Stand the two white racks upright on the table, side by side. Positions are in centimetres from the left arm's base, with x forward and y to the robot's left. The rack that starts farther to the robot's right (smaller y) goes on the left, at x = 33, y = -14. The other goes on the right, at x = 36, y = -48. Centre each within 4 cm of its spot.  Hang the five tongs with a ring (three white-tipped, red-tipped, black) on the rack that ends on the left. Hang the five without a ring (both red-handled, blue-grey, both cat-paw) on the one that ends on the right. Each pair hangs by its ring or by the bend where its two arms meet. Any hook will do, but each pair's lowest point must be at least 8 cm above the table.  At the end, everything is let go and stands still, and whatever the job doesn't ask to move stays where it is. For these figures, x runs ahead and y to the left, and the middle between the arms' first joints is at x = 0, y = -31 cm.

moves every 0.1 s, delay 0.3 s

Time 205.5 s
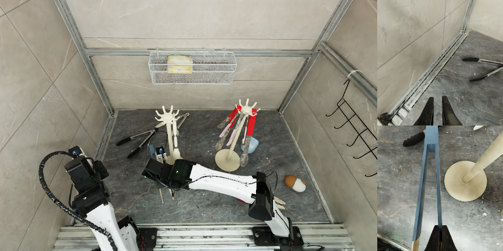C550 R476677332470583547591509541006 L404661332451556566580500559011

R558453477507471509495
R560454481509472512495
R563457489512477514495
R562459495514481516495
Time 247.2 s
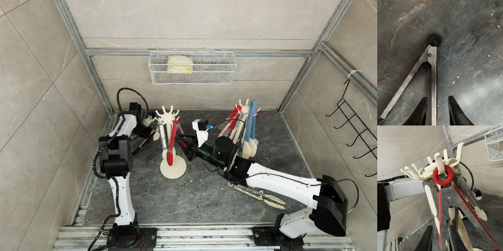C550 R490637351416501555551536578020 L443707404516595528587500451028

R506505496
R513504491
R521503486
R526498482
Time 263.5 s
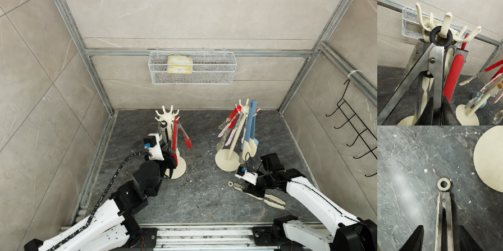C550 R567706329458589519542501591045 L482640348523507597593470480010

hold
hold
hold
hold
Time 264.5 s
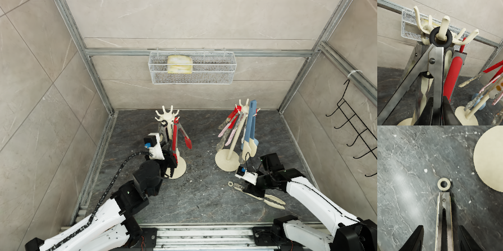C550 R567706329458589519542501591045 L483639349523506597593470480016

L499505500
L500505499
L500505499
L498504492
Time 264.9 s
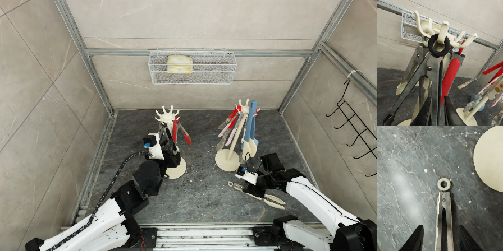C550 R567706329458589519542501591045 L483638349523505597593469480016

L497503485
L494501477
L492501474
L491504478499497501500
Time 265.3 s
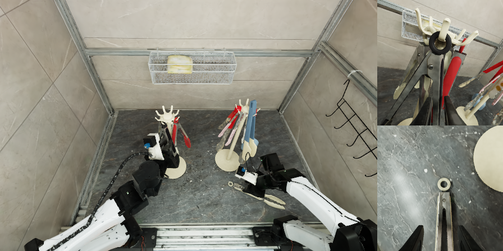C550 R567706329458589519542501591045 L482639348523506597593470480017

L491506483499496501500
L493508492498496502500
L494506498498496502500
L495503500499497501500
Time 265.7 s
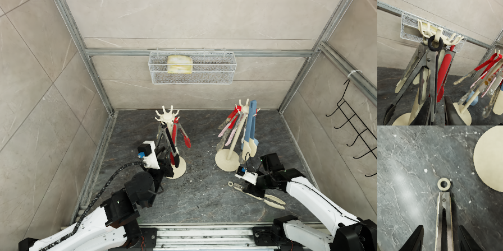C550 R567706329458589519542501591045 L481637339526503596592468476017

L497502500
L498501500
hold
hold
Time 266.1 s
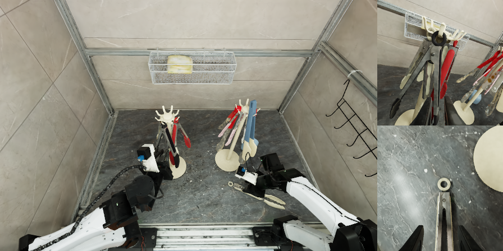C550 R567706329458589519542501591045 L480638338524505597593469479017

hold
hold
hold
R498509505500500500516
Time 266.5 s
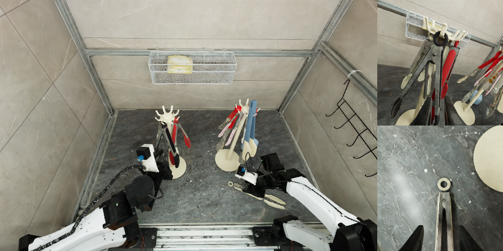C550 R567706329458589519542501591045 L479638338523505597593469480017

R497518509500500500516
R497523509500500500509
R497522508
R497517508
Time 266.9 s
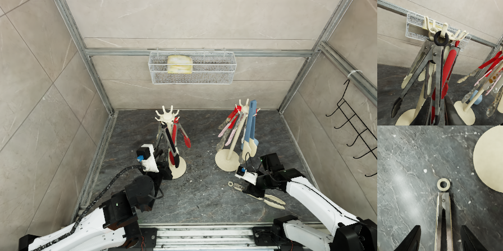C550 R567706329458589519542501591052 L479639338523505597593469480017

R497515507
R497515505
R497515504
R498510504
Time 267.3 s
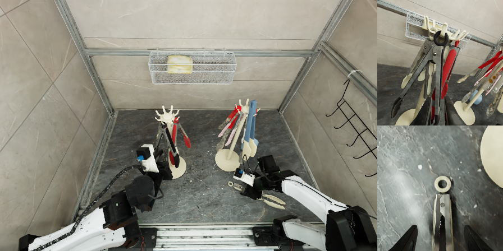C550 R567714330458589517542502591061 L479639338523505597593469480017

R498505504
R497501504
R498501502
R498502501499500500460
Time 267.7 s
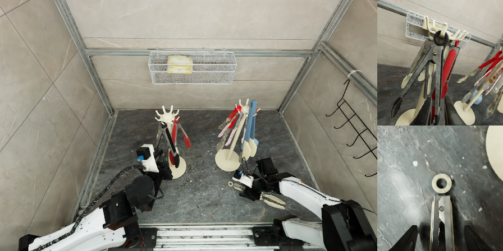C550 R567719331458589518542501591061 L479639338523505597593469480017

R498502500499500500460
R498502500499500500460
R499501499499500500474
R500501499499500500475
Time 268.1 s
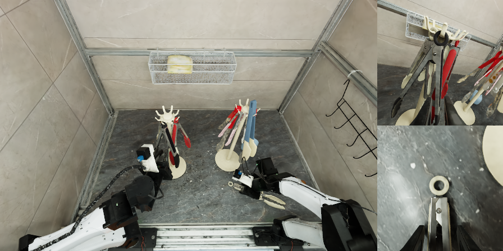C550 R567719332458589519543500591035 L479639338523505597593469480017

R500501499499500500475
R500488499
R500476499
R500457498
R500440499
R501444497
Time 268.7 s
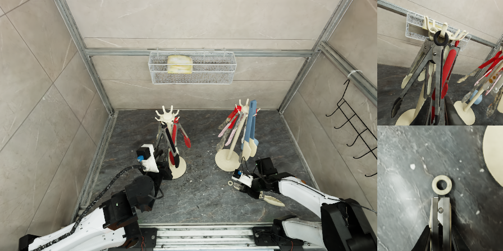C550 R567718331458589518543501590026 L479639338523505597593469480017

R503457492
R503479488496500499490
R503490490497500499490
R502492495
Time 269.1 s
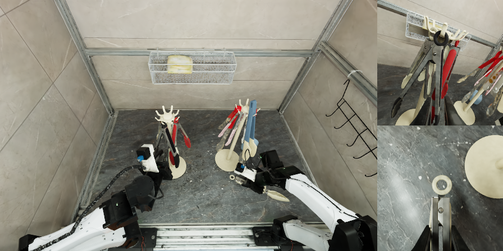C550 R566703333457588522543499590026 L479639338523505597593469480017

R501491500
R500490502
R500490503503500500490
R500491503
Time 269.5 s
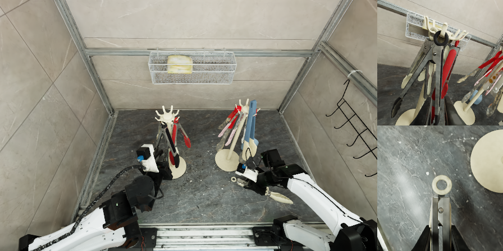C550 R567701330458589517543503590026 L479639338523505597593469480017

R500493503
R500497502
hold
hold
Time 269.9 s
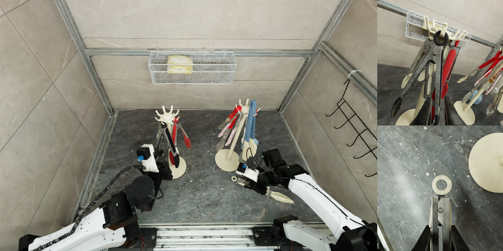C550 R567700330458589518543501590026 L479639338523505597593469480017

hold
R492490503502501501490 L491504503498499503533
R484481506504502502490 L482508507496497505533
R471464510507504504490 L465515511492495509518
R463452513509507505490 L455521513488493513500
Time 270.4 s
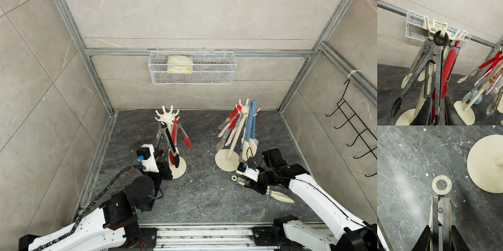C550 R567699330458589519543501590026 L479639338523505597593469480024

R455441515511511507490 L446527512482493515500
R453436516512514509490 L445530510478494517500
R452435516512518511490 L445533506475495516500
R452435518512520512490 L449536502473497514500
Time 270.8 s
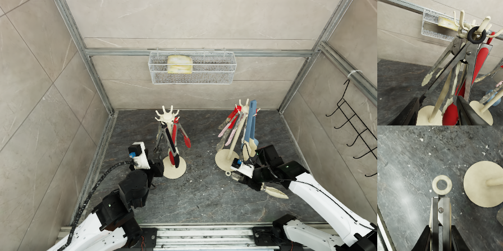C550 R556687332455586525541495591026 L466644342510514598597476494050

R450435519513522514490 L459533500473501511500
R450433520514523516490 L466528499476503508500
R449430519516524519490 L479518498482506505500
R449427519517525521490 L487509498488507504500
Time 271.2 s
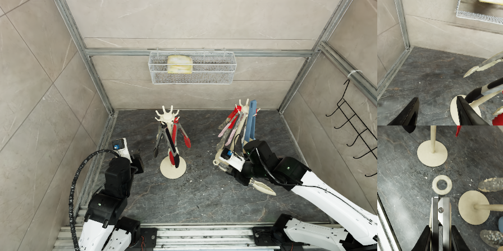C550 R539666333449577539549488587026 L442654345489538592598490516050

R449425517518526523490 L497500499495507503500
R449422516518526525490 L502494501499506502500
R450423516518528527490 L503490501501504501500
R451424515518528528490 L501490502502502501500
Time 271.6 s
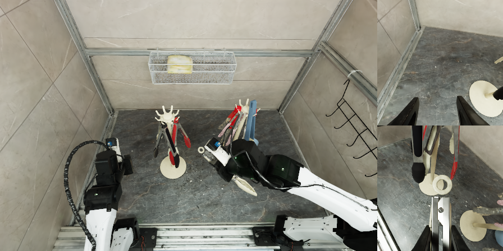C550 R520646333446563555562485577026 L432663344485556581598499520050

R457443521516526525490 L500489502502502501500
R464462527513523522490 L499489502502501502500
R479484530509518516490 L499490502
R487495528506513512490 L499494502
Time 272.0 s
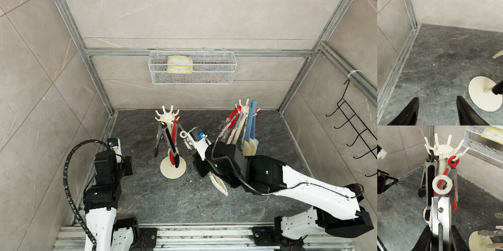C550 R501626333447542573577489563026 L433664344487558581599499516050

R495493521505508511490
R499492516504507509490
R499495512503505507490
R499495509503504506490
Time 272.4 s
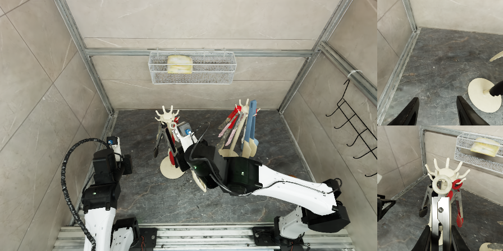C550 R493623338453532582585493552026 L433661344488556582599500515050

R499496509502504505490
R500497509502504505490
R500498507502504504490
R499499505502503503490
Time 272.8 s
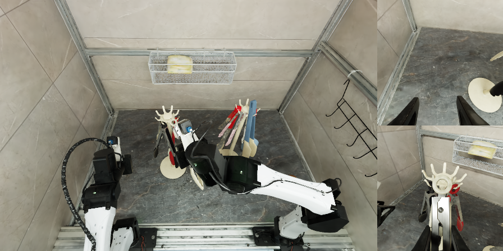C550 R492622340453530583586495551026 L433661344488557582599500515050

R499498503
R499498501
R499500500
hold
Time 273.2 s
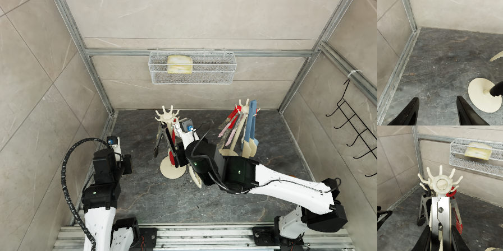C550 R493621342455527585588497548026 L433661345488557582599500515050

R499502500
R499502500
hold
hold
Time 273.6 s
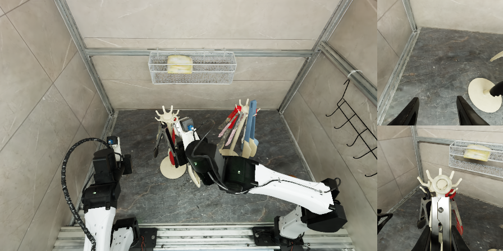C550 R492621342455526586588498547026 L433661345488556582599500515050

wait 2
R496507502
R492514505
R493514505
R494510503
R496502501
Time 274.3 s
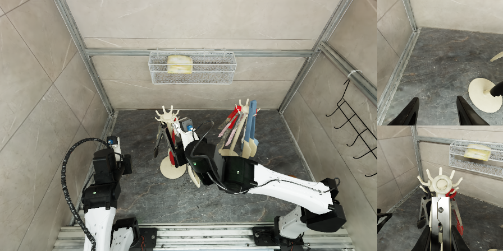C550 R492622342455526586588498547026 L433661344487556582599500515050

R497496499
R498496499
R498497499
R499498499
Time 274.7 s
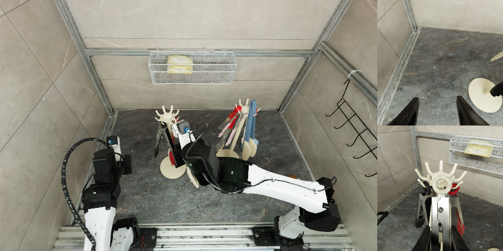C550 R491626343456527586589497546026 L433661344487556582599500515050

hold
hold
hold
hold
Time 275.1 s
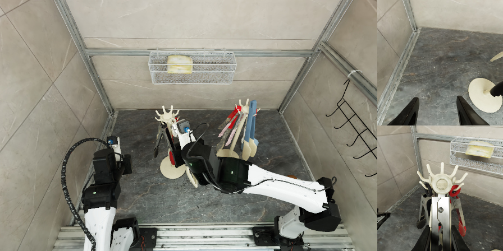C550 R490625343455526586588498547026 L433661344487556582599500515050

R500504503499500499490
R499509506
R498513507
R497516507498501498490
R496515504498500497490
R498515503498500496490
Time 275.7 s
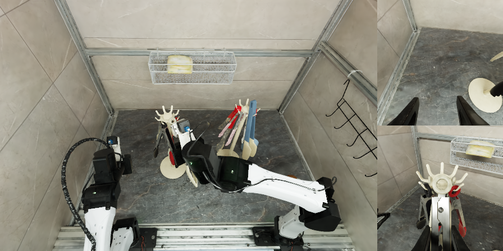C550 R490625344455526585588498547026 L433661344487556582599500515050

R498514503498500496490
R498515503498500496490
R498515503498501496490
R498515503498501496490
R498514503498501496490
R499514503498501496490
R500513502498500496490
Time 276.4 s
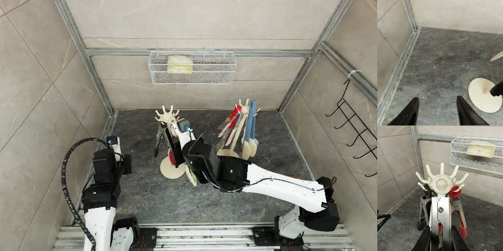C550 R490625345454525585588499547026 L433661344487556582599500515050

R501505501
R502492498
R502489496501500503490
R502489497501500503490
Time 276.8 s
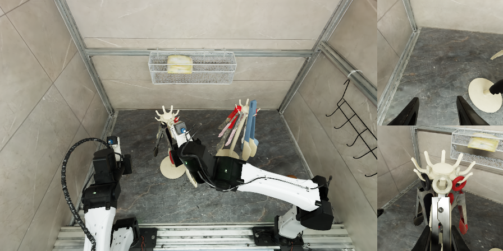C550 R489632346457530585588495547026 L433661344487556582599500515050

R502489497501500503490
R503489498501500503490
R503489498501500503490
R503490498501500503490
R503490499
R502493499
R500496500
R500497500
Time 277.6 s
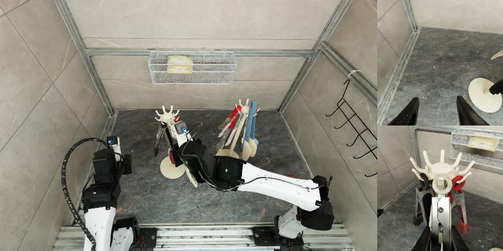C550 R490631346457530585588496547026 L433661344487556582599500515050

R500497500
R500497500
R500497500
R500497500
R500497500
R500497500
R500497500
R500497500
R500498501
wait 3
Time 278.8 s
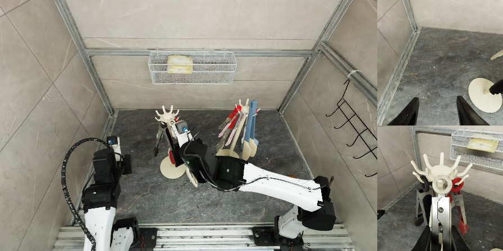C550 R490630346456529585588497547026 L433661344487556582599500515050

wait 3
R499500501503501502490
R497502502505501503490
R497505503507502504490
R496507504507502504490
R496507505509501504490
R496507506510501504490
R496507507511500505490
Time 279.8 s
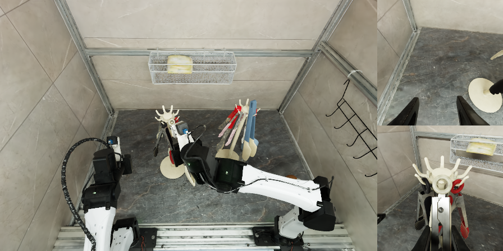C550 R489630346456524586589498546026 L433661344487556582599500515050

R495505507513500505490
R495505507514500506490
R495505508514499505490
R495506509514499505490
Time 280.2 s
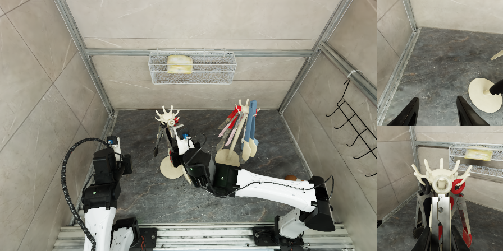C550 R488632347456515588589498545026 L433661344487556582599500515050

R493506510515499505490
R492507510513499505490
R492508510511499504490
R493508507507498502490
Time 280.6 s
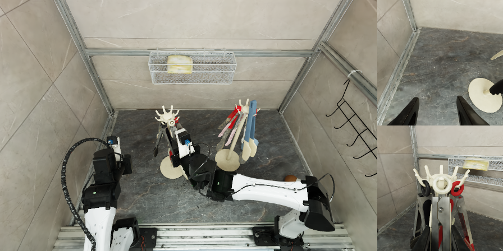C550 R488632349456499590590498544026 L433661344487556582599500515050

R494508506505498500490
R495509505503498499490
R495510505502498499490
R494514505501498497490
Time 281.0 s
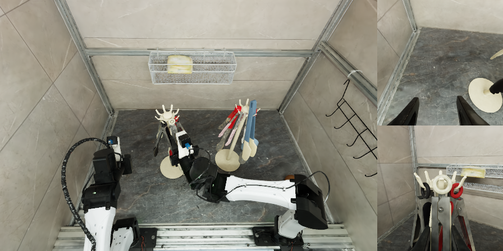C550 R487632350458488590590499543026 L433661344487556582599500515050

R493518505500498495490
R493520505499498495490
R493519503499498494490
R494517502498499494490
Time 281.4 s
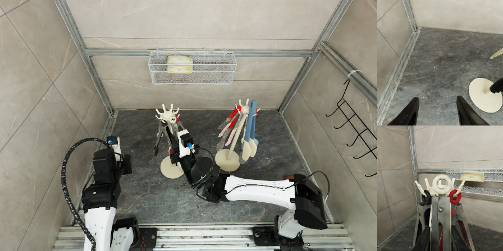C550 R488629350458484589590501543026 L433661344487556582599500515050

R495512500499499496490
R497505499499499497490
R499500498
R499499497
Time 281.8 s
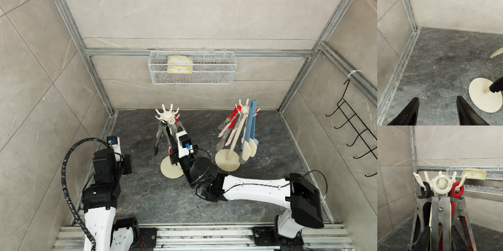C550 R486633352457485589590498543026 L433661344487556582599500515050

R499499497
R499499498
R500498498
R500497498
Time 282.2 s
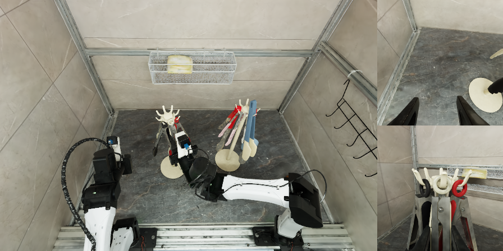C550 R486634352457486589590497544026 L433661344487556582599500515050

R500496498
R501496499
R501496499
R501496499
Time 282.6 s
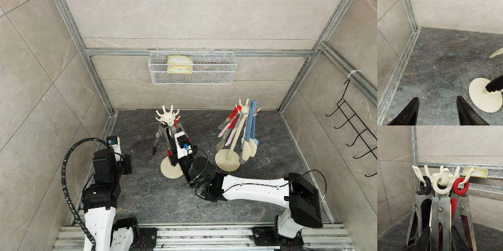C550 R486635352456487589590496544026 L433661344487556582599500515050

R501496500500500501514
R501496500
R501496500500500501506
R500498500500500501494
R500500500
hold
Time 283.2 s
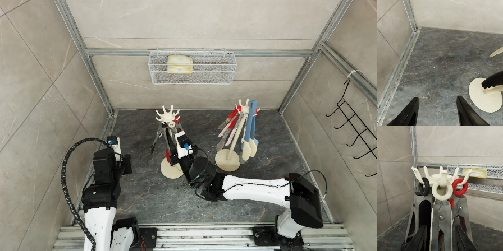C550 R486634352457487589590496543037 L433661344487556582599500515050

hold
hold
R503500493
R506500486
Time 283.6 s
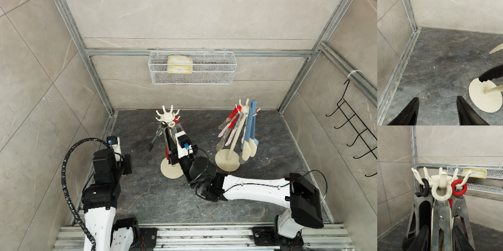C550 R486634352457487589590497543033 L433661344487556582599500515050

R510501478
R514505473
R514509477
R513511483500502498500
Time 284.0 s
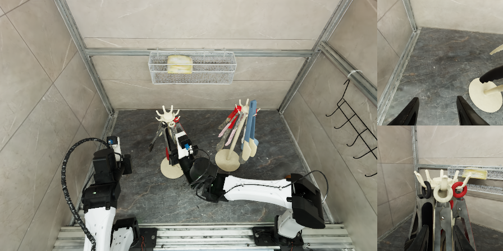C550 R487633350456486588589498545033 L433661344487556582599500515050

R509511492500503497500
R506511497500503497500
R504510499500502497500
R503511499500502497500
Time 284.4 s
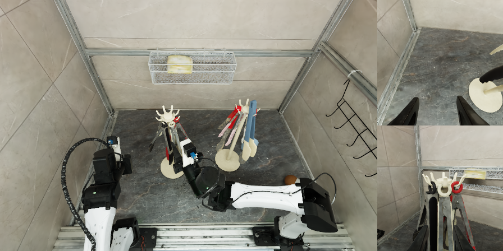C550 R490631343454485588589500546033 L433661344487556582599500515050

R502511499500501496500
R502511499500501496500
R501509499500501497500
R501505499
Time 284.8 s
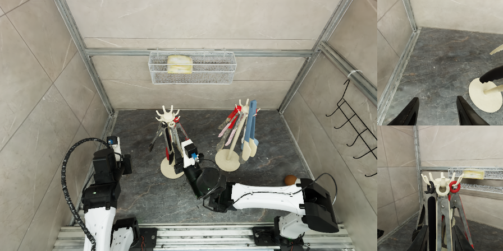C550 R490632342455485588589500545033 L433661344487556582599500515050

R501502499
hold
hold
hold
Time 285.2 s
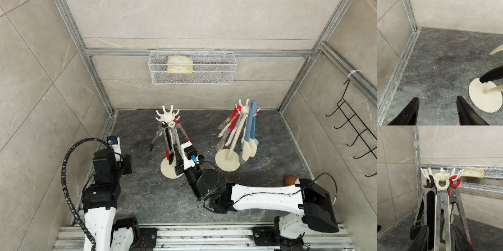C550 R491634342456486589590497544033 L433661344487556582599500515050

hold
R511502502498500499517
R522503505496501498517
R544506509492501495510
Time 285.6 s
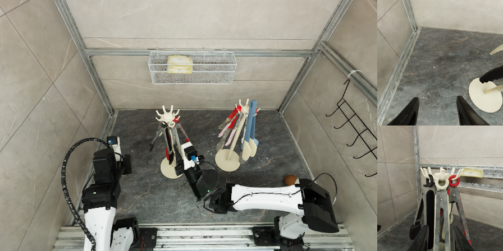C550 R491634342456486589590497544033 L433661344487556582599500515050

R559507512489502495500
R572514514486503493500
R574521511484502492500
R574531508483501490500
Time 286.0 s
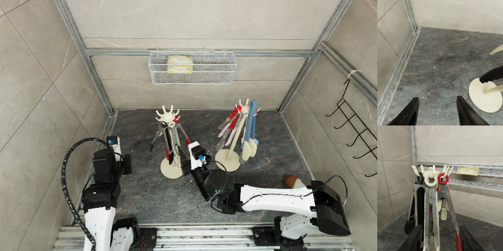C550 R500634342457490590590496543049 L433661344487556582599500515050

R573538506481501489500
R572542504480502490500
R571543503479503490500
R571547501478506491500
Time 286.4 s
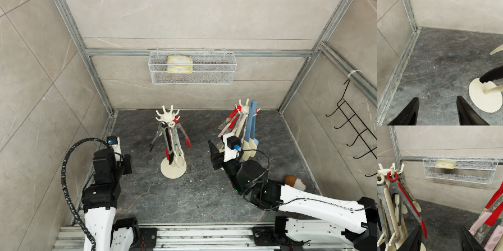C550 R528633346463499593593499537049 L433661344487556582599500515050

R571550500476507491500
R570552498474510493500
R570553497473512494500
R568552495472513496500
